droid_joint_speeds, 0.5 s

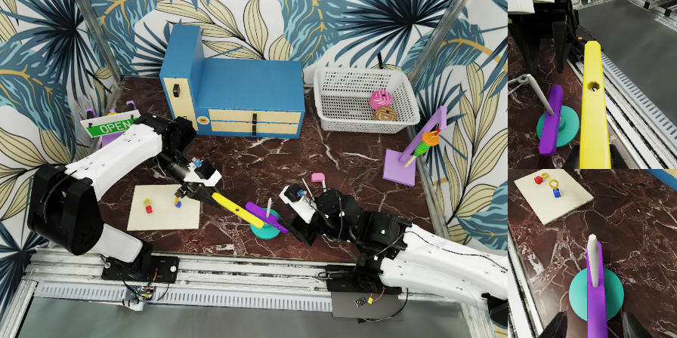R joints 65 36 26 -27 4 3, 121 -81 144, 39 69 -61, 87 -50 -1, 41. L joints -23 81 62 -82 62 104, 127 91 201, -44 -77 -46, -87 50 0, 18. Camera -173 6 848, 52 0 -86, 4 -100 2

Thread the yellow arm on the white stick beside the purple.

[0.05, -0.21, 0.27, -0.54, 0.03, 0.04, 0.53, 0.00, 0.00, 0.00, 0.00, 0.00, 0.00, 1.00]
